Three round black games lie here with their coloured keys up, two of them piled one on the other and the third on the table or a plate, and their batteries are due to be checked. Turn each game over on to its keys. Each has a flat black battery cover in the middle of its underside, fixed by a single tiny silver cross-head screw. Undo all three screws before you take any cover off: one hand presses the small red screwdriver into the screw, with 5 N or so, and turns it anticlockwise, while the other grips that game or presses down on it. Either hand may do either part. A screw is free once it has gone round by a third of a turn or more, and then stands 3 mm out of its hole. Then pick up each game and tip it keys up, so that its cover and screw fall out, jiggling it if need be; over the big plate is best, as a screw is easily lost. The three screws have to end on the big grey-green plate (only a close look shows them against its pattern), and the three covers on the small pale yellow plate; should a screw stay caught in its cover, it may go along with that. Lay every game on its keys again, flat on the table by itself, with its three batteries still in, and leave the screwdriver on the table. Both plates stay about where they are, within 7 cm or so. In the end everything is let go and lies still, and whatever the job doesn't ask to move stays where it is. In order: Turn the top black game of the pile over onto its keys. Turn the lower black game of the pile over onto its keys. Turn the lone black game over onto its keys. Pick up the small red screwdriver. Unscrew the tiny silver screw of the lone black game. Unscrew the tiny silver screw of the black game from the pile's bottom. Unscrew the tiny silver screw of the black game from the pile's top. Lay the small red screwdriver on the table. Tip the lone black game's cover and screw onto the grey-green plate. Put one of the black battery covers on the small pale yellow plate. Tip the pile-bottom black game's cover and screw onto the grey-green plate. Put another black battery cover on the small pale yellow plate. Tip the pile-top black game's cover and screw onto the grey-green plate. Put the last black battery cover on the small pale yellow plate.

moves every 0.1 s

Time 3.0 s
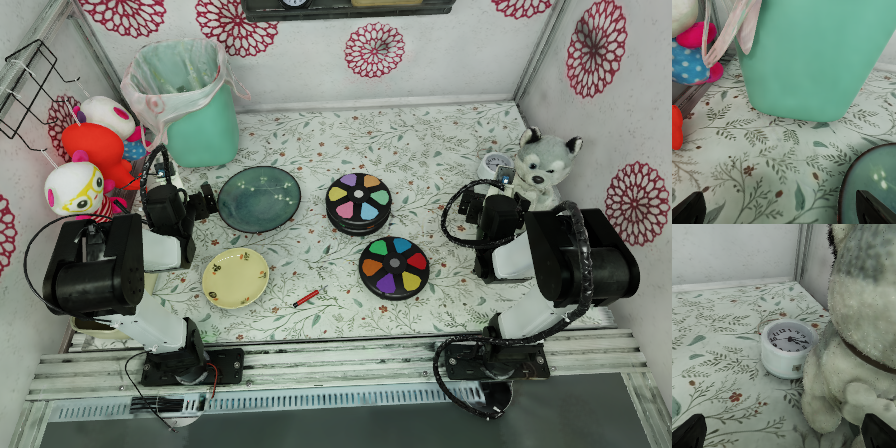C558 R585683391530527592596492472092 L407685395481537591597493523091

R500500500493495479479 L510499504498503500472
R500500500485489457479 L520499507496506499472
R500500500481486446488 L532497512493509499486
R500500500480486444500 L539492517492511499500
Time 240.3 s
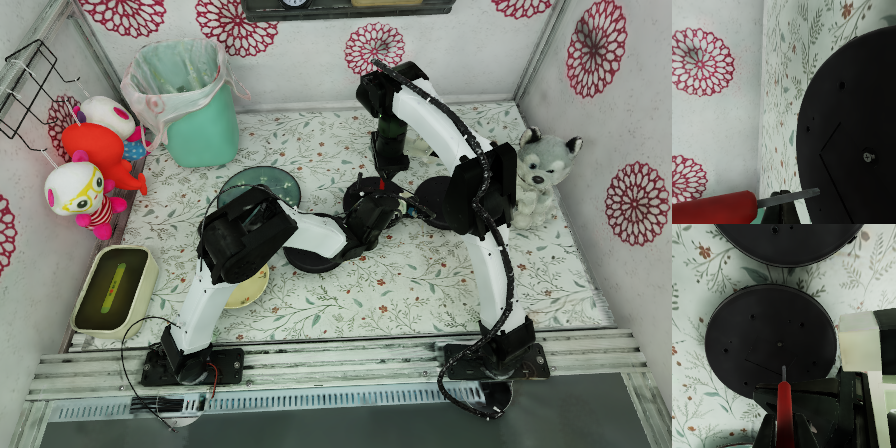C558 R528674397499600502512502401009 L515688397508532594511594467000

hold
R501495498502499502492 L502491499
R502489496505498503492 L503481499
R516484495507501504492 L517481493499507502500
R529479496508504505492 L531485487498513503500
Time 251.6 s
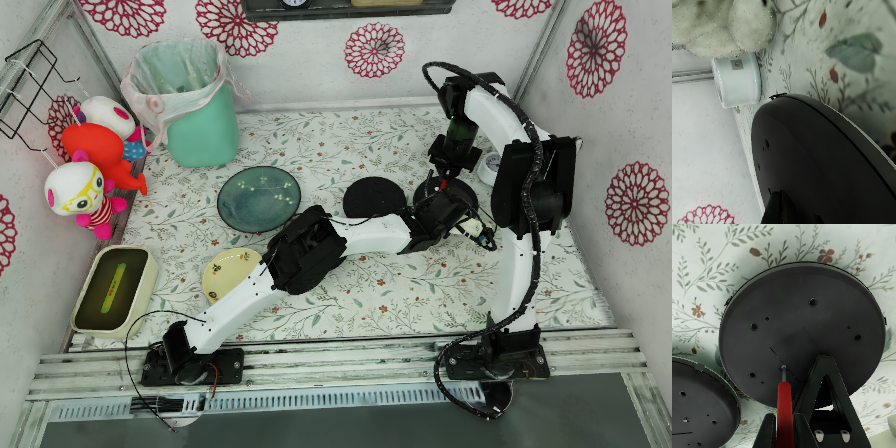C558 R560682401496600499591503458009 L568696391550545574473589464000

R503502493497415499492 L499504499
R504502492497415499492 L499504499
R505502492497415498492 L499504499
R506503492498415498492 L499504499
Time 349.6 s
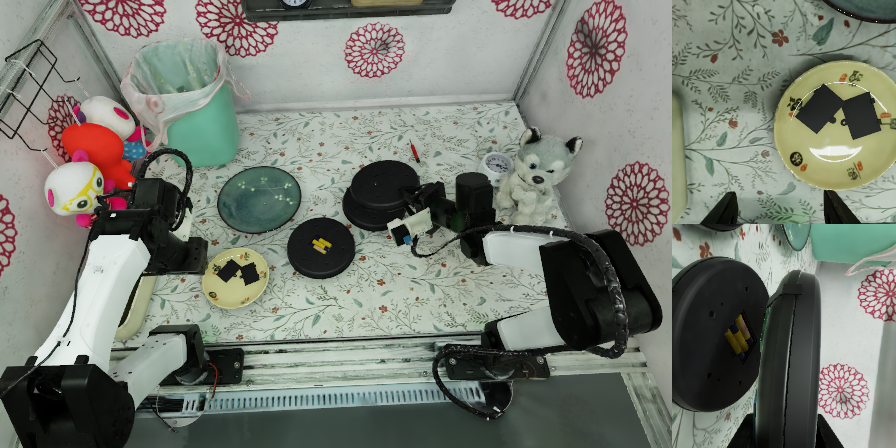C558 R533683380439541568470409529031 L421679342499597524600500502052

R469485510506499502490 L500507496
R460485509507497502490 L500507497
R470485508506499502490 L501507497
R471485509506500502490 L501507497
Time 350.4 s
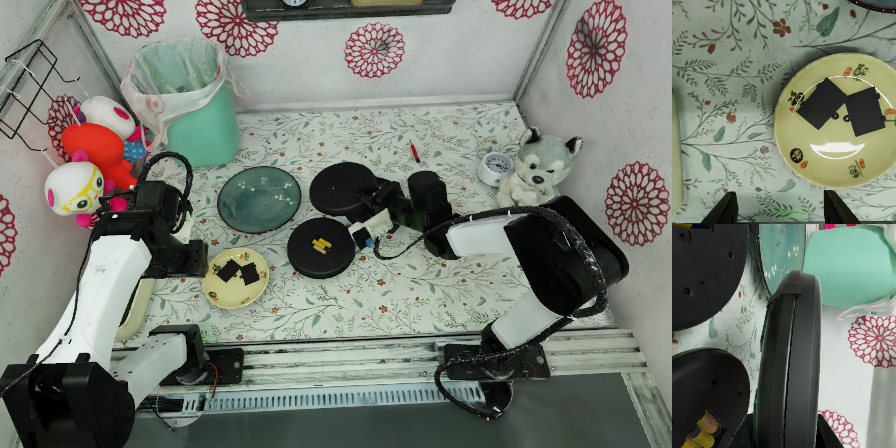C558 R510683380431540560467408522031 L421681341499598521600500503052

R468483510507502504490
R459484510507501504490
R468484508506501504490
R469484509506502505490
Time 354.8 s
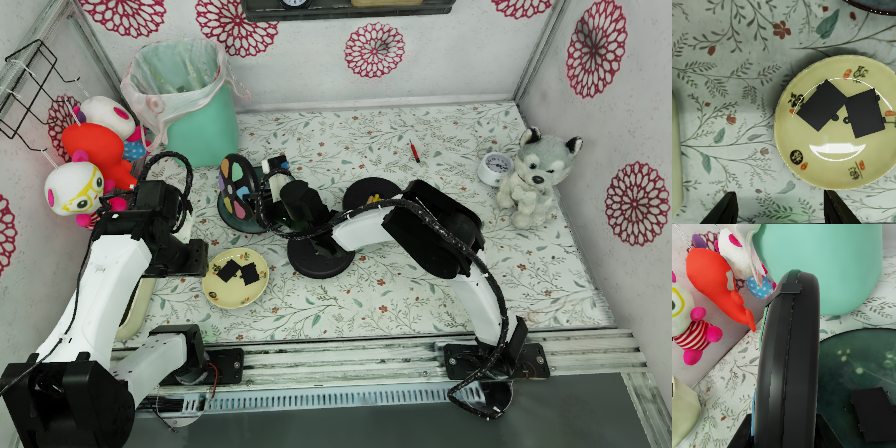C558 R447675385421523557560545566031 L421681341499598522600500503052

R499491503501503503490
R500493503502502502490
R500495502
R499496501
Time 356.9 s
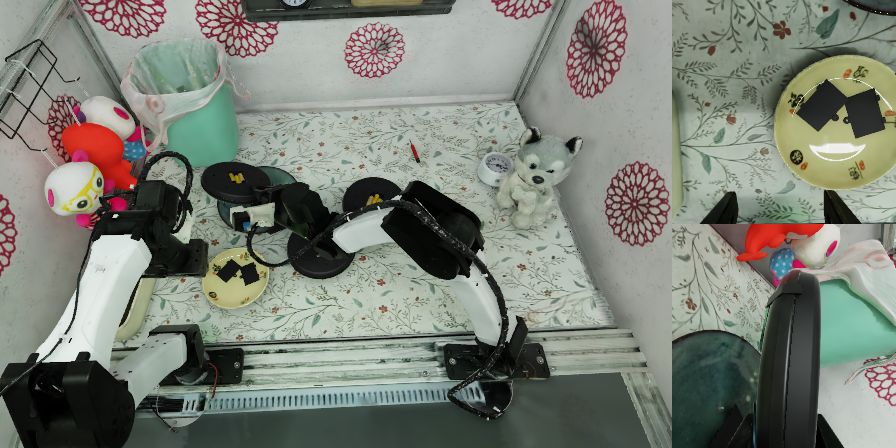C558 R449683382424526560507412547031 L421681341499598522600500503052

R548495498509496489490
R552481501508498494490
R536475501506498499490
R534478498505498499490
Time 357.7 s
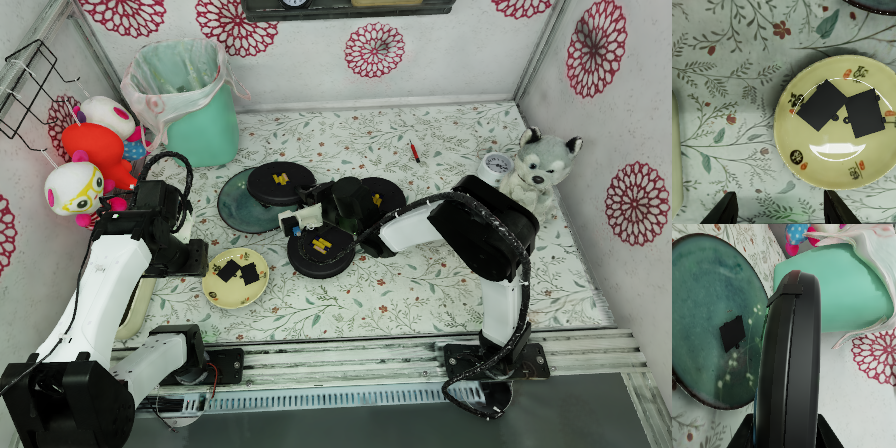C558 R475682383427531562494408539031 L421681341499598522600500503052

R540489495502498498490
R547493493502498496490
R539493495501498497490
R539495495501499497490
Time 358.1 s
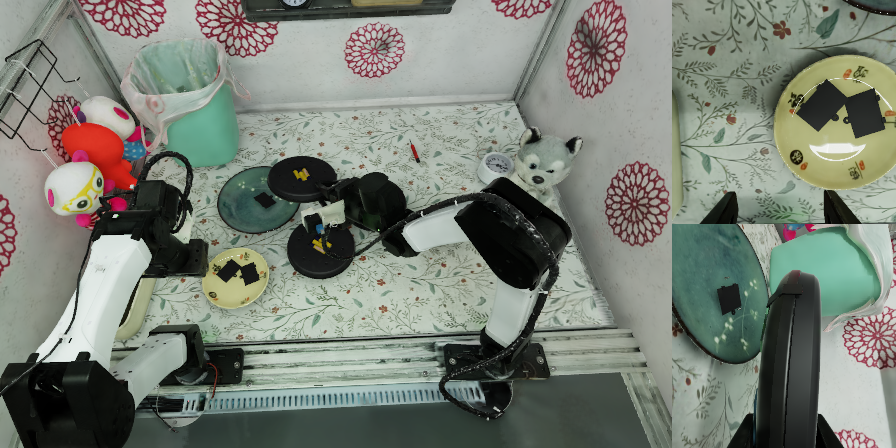C558 R487679384429530563492407535031 L421681341499598522600500503052

R540499492500499496490
R547503490499499495490
R539502492499499496490
R538502491499500496490
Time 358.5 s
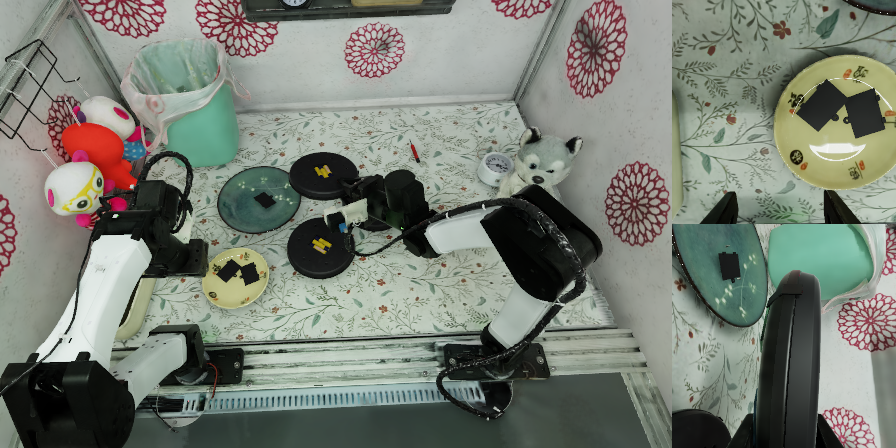C558 R499677384431530566490406533031 L421681341499598522600500503052

R540505489498500495490
R547508488497501494490
R539508490497501495490
R538508490497501495490
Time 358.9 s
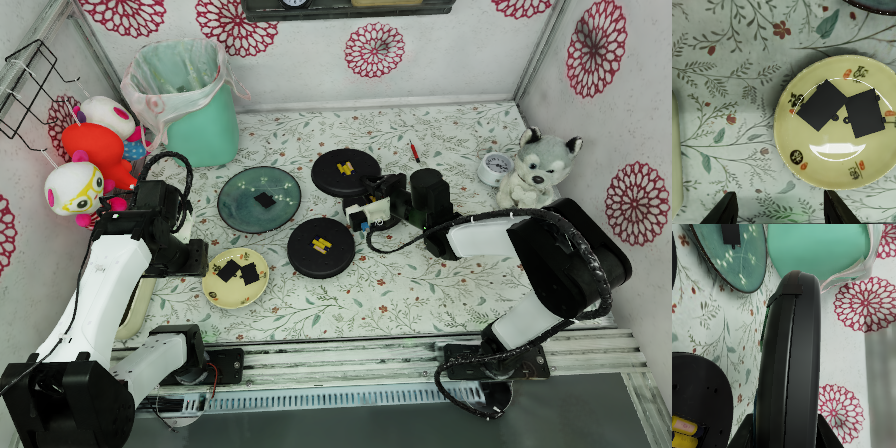C558 R512676384435531569488406530031 L421681341499598522600500503052

R539511488496501495490
R546512488495502495490
R537511488495502496490
R535512487495501496490
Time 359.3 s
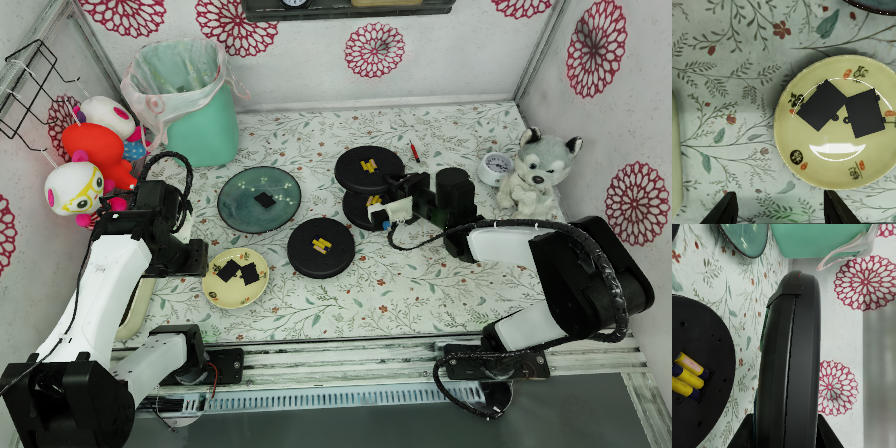C558 R524675384439532573486406530031 L421681341499598522600500503052

R537514486495502496490
R545515486494503496490
R536514487494503496490
R534514486494503497490
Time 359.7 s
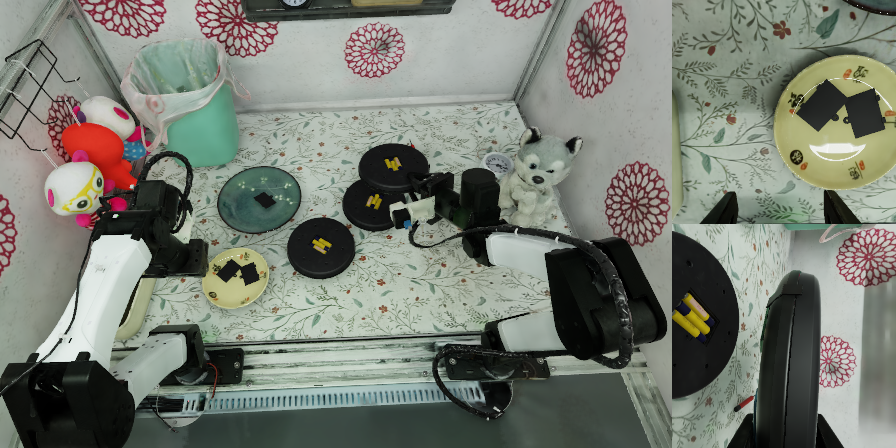C558 R537675385446533577485406529031 L421681341499598522600500503052

R535516485494503497490
R542517484493504497490
R534516485493504498490
R531517485493503499490
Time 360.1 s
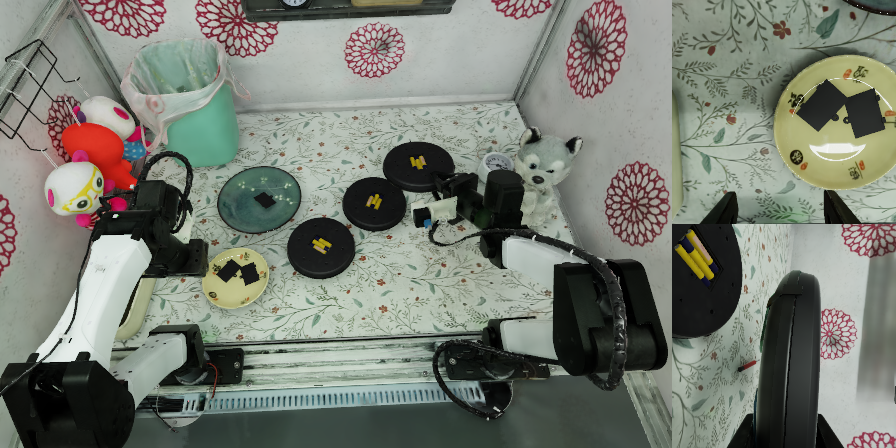C558 R549675385453534582484406530031 L421681341499598522600500503052

R532520484493503499490
R539522484493504499490
R530520485493503500490
R523526485494501500490
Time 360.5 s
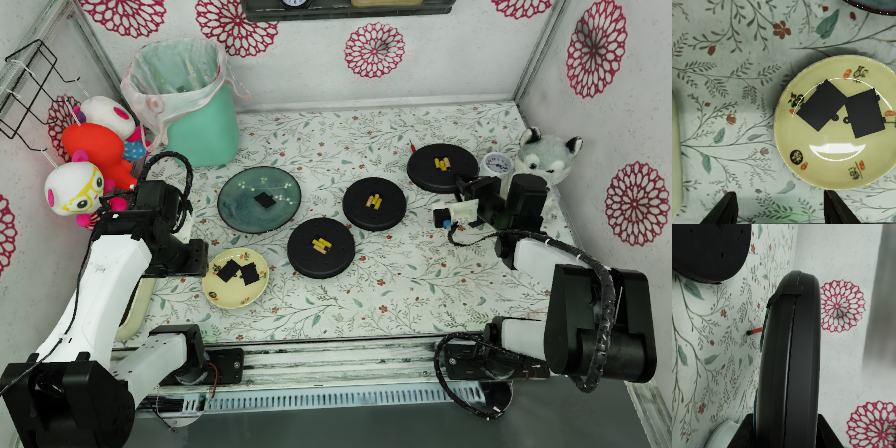C558 R563677384462535585483407531031 L421681341499598522600500503052

R521534484495499500490
R523539485495499500490
R515543487496497500490
R501538489499494500490
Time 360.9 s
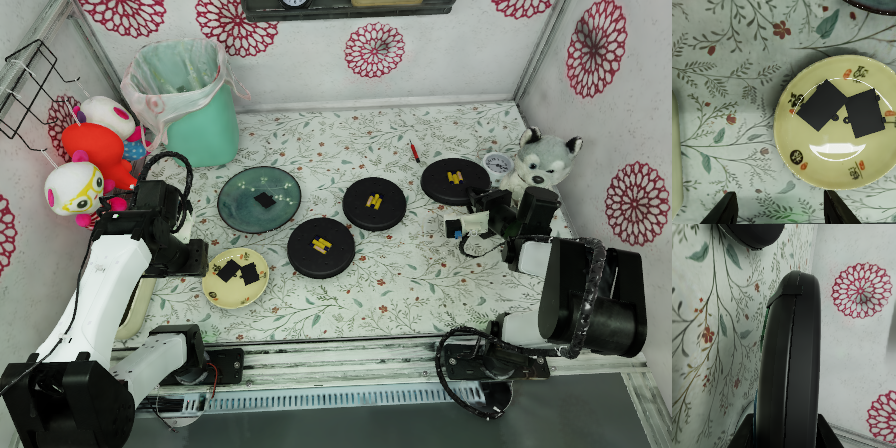C558 R571688382465540585482408536031 L421681341499598522600500503052

R493531490501492501490
R493524491501493501490
R495516493503495502490
R495513492502496502490
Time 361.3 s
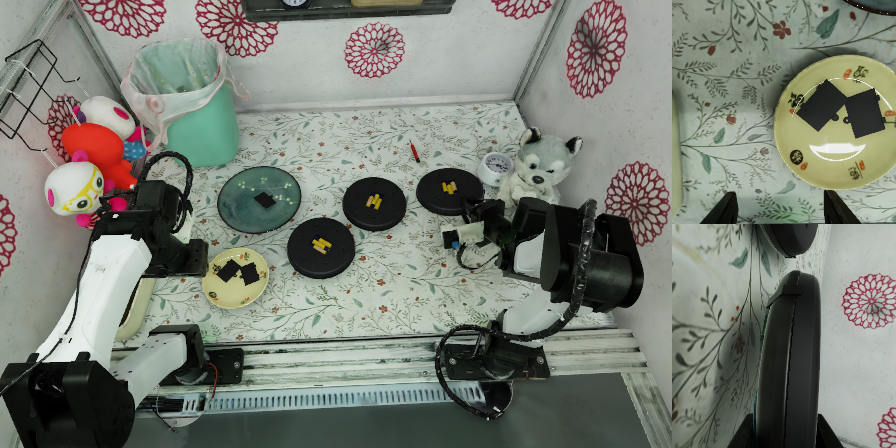C558 R571696383462540584480408534031 L421681341499598522600500503052

R495514490500497503490
R496513489499497503490
R496512489499497503490
R496514488498498503490
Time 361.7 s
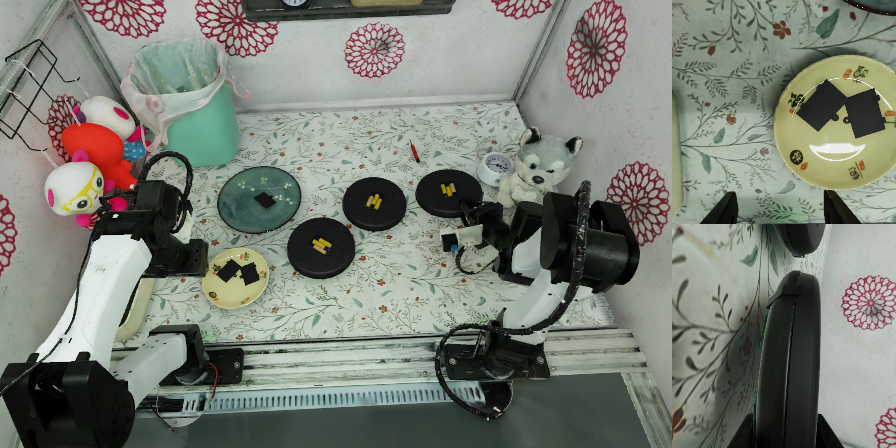C558 R571699383462538584479408532031 L421681341499598522600500503052

R495513488497498504490
R495513488496498504490
R495513488496498504490
R495512488496498504490
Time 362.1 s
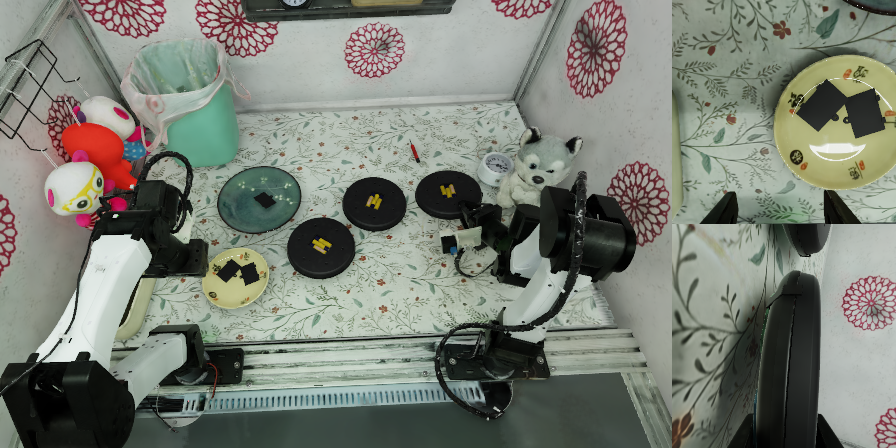C558 R571701383462537585478407531031 L421681341499598522600500503052

R495511487495498504490
R494509487495498504490
R494509487495498504490
R494509486495498504490
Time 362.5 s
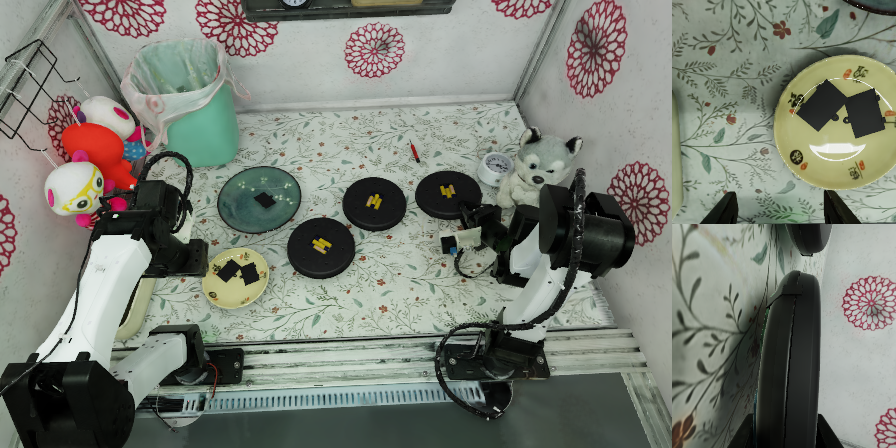C558 R571701383462537585478407530031 L421681341499598522600500503052

R494509486495498504490
R495508488495498504490
R497505493497499503490
R499504496497500502490
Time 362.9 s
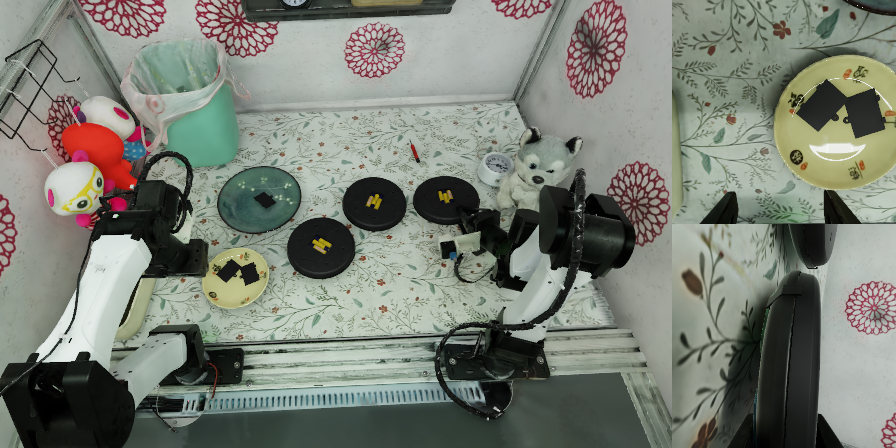C558 R570702381460538583480407532031 L421681341499598522600500503052

R499503497497500502490
R500503498
R500503498
R500503498
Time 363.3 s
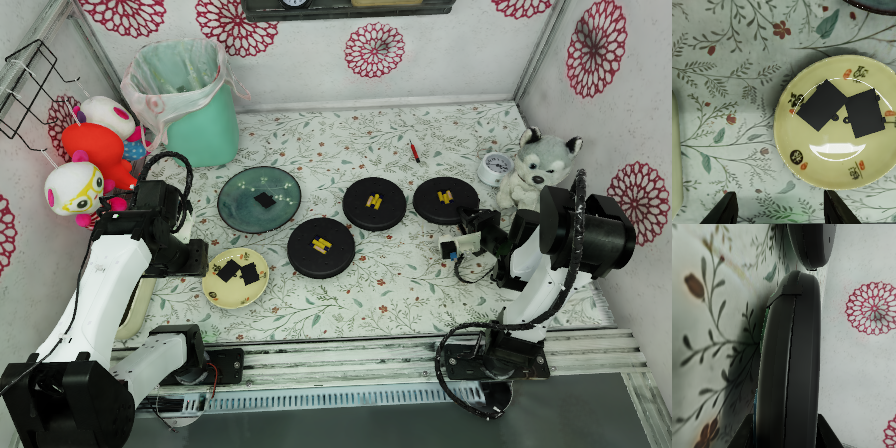C558 R569702380459538583481407533031 L421681341499598522600500503052

R500503499
R500503499
R500503499
R500503499
R500503499
R500503499
R500503499
R500503499
R500503499
R500503499
R500503499
R500503499
R500503499
R500504499499500500526 L503500506499503500509
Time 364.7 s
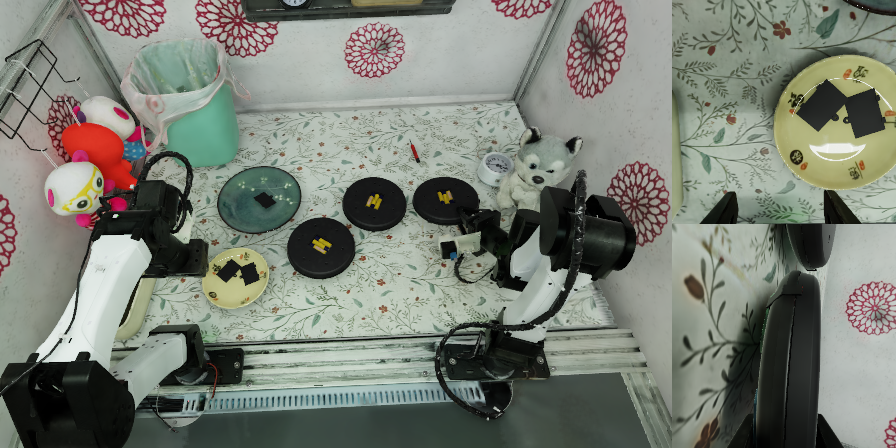C558 R569702380459538583481408533032 L421681341499598522600500503054

R500505499499500500526 L506500513499507501509
R500504500500500500522 L512499526498513502505
R501498502 L517496539499519502500
R501496503503500499500 L514493537501516502500
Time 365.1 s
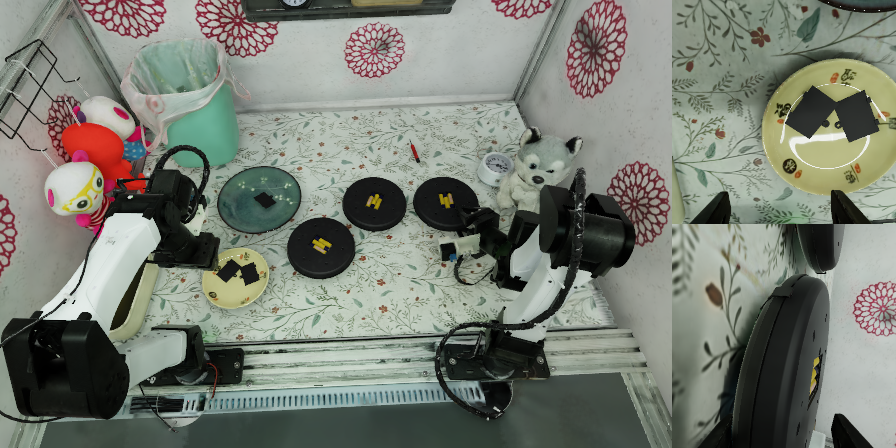C558 R569704379458540582482409536055 L424683347500599514600501492061

R503496498 L514493539502516502500
R505496494 L515491540502518502500
R506496492 L516492541501518502500
R506494490502500498500 L517494542500518502500
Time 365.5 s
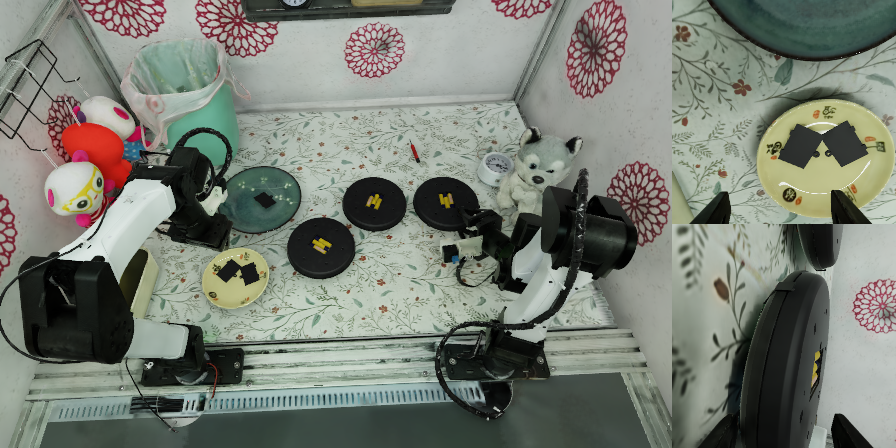C558 R570704378459540582483408536055 L429682358501599511597502476061

R506493489501499497500 L518495541500518502500
R506492488501499497500 L519495542499518502500
R504488490502498497500 L519497542498519502500
R502487492502498497500 L519499541497519503500
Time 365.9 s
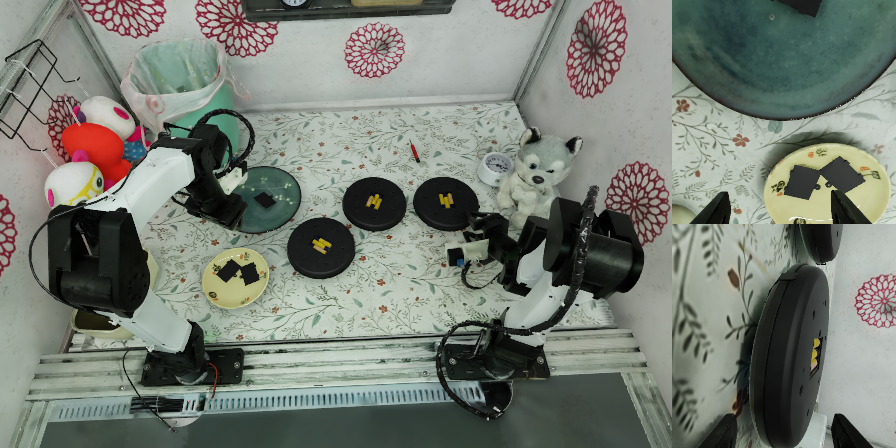C558 R573702374461542582483409538055 L435682373501600509592503460061

R500485494502497497500 L519500540497519503500
R499489496502497498500 L513500525497514502500
R500490497501498498500 L512504523496514502500
R501488498 L513508525495514502500
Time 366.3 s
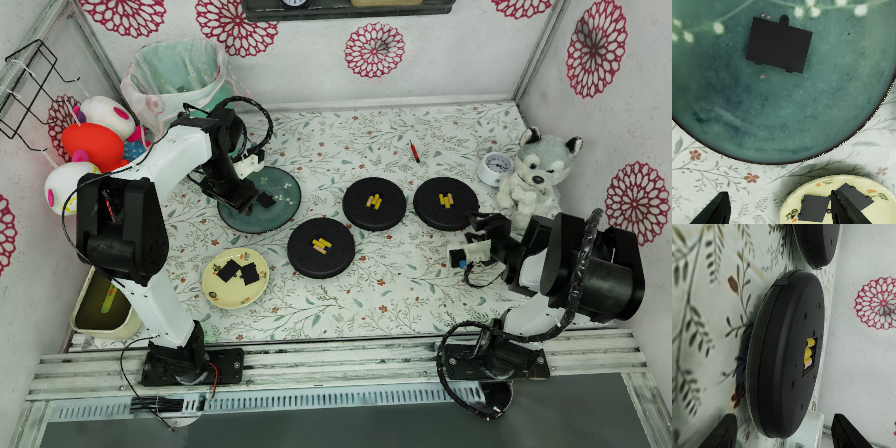C558 R573700372460543581482410540055 L439683383500600507585503448061

R502482499502498497500 L517512533494516503500
R503482501504498497500 L514511524495513502500
R502484502503498498500 L511511517495512502500
R502487501502498498500 L508508513496511502500
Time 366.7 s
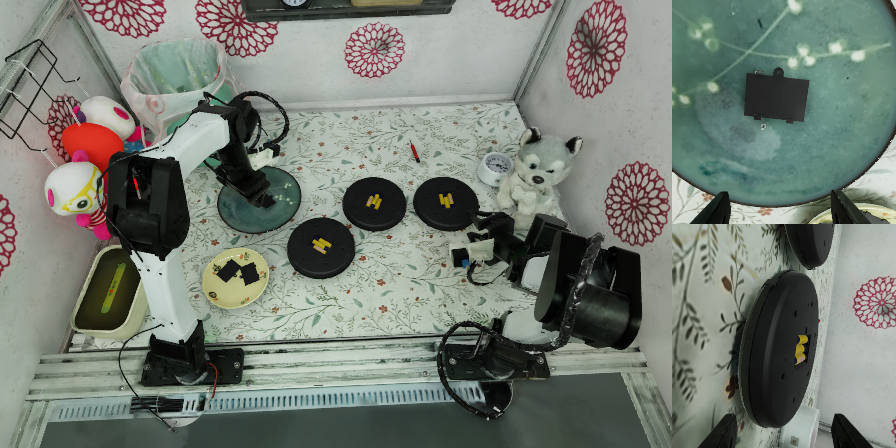C558 R573698371460544580482410540055 L444687392499600503579502439061

R502485502503498498500 L509509516496511502500
R503483503505498497500 L508511514496510502500
R502485503505498497500 L507510510496508502500
R502486503505498497500 L504507506496507501500
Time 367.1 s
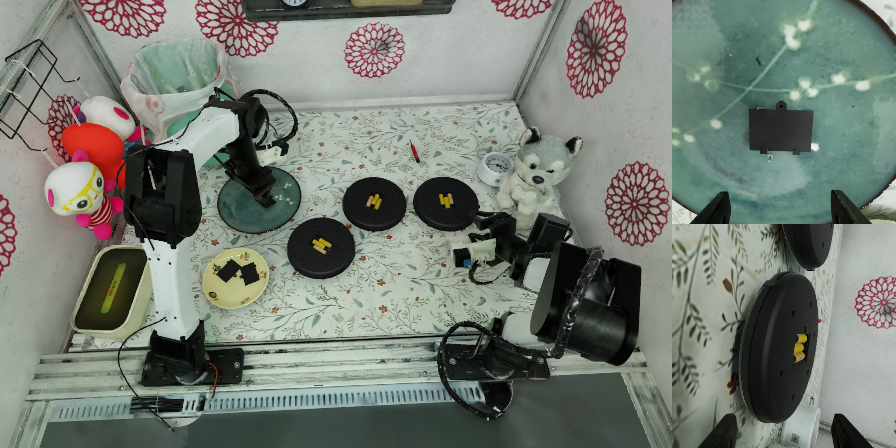C558 R573697370460546579482411542055 L446691398499600501573501432061

R502485505505498497500 L504504505497506501500
R503484505506498497500 L504504504497506501500
R502483506506498497500 L504505504497505501500
R502483505506498497500 L504507505497505501500
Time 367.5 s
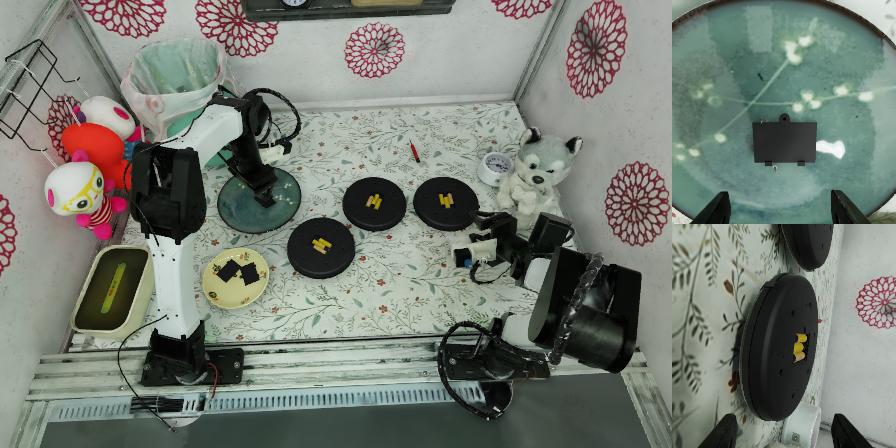C558 R573696369460546579483412543055 L447691401499600500571501430061

R502483506506498497500 L504507504497505501500
R502484506506498496500 L503505502497504501500
R503485506506498497500 L502503500497503501500
R503486506507498497500 L502502499498503501500
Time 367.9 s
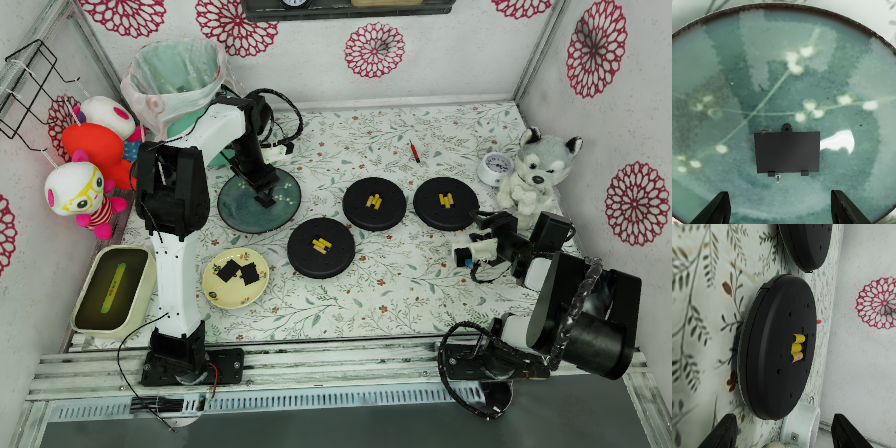C558 R573695369460547579483412544055 L448693402498600499570501428061

R503486507507498497500 L502502498498502501500
R502486507507498496500 L502502498498502501500
R502486507507498496500 L501502498498502501500
R502487507506498497500 L501502499
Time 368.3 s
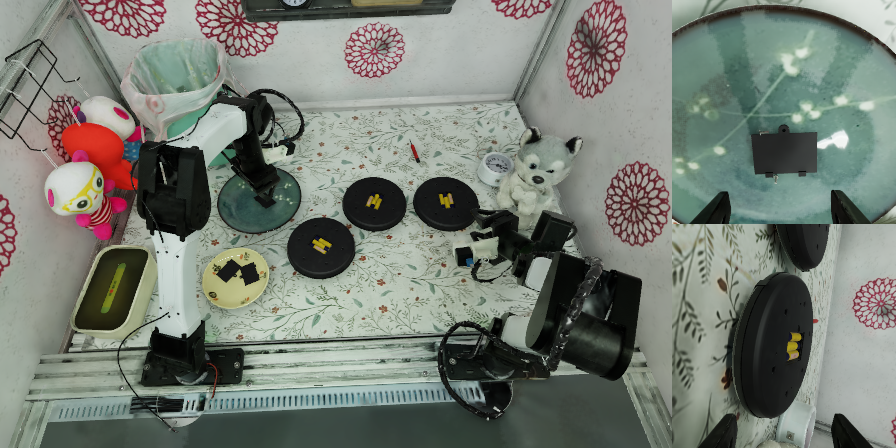C558 R574694369460546579481411542055 L448693402498600498569500427061

R501489505505499497500
R501493503504499498500
R501496501
R500499501
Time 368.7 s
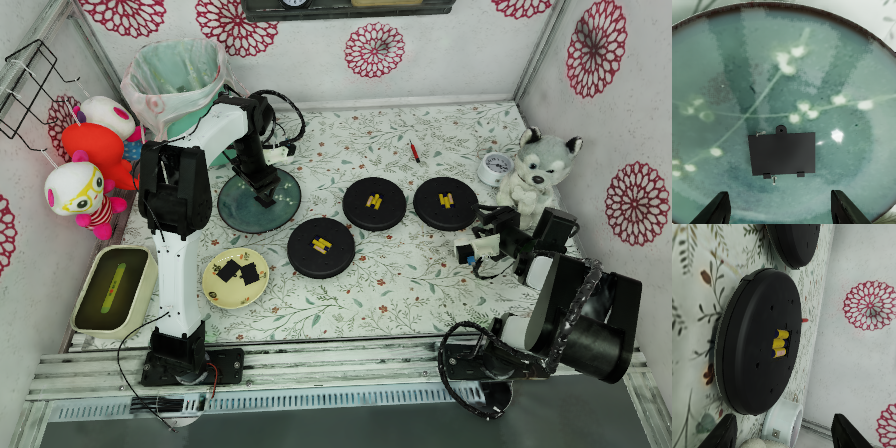C558 R574692371460543581479410538055 L448693401498600497568500427061

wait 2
R500502500
R500502499
R500503499
R500502499 L500500500500481500500
